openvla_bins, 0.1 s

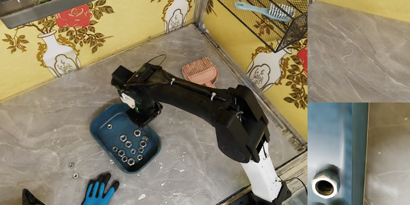R -33 67 723, -5 52 85, 72 -57 40, 5. L -385 278 568, -59 -59 55, 76 -63 15, 90. Camera 744, -2 -46 -89

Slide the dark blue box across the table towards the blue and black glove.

128 128 128 128 128 128 0 128 128 128 128 128 128 255
